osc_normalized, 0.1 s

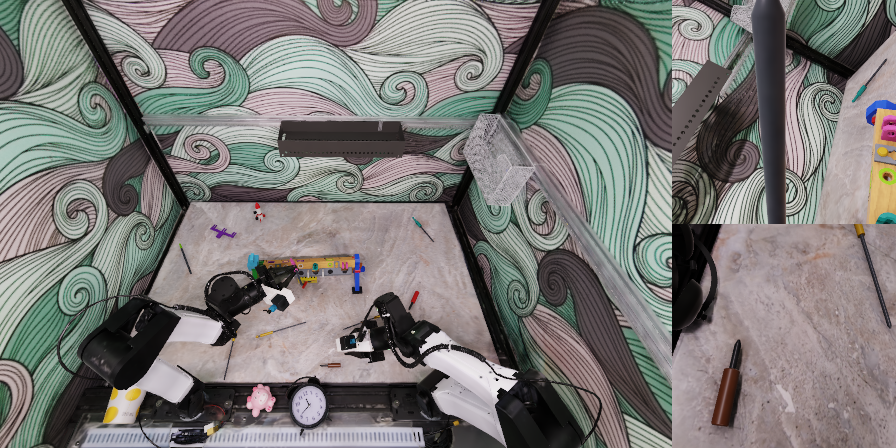R 128 -93 75, 3 76 -65, 96 16 23, 31. L 292 57 205, 54 -84 8, -33 -30 -90, 9. Camera -134 -53 896, 65 -1 -76, 0 -100 1

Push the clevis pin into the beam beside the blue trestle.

[-0.030, -0.005, -0.014, -0.034, 0.045, -0.029, 0.32, 0.000, -0.001, 0.005, -0.005, 0.000, -0.003, 1.00]
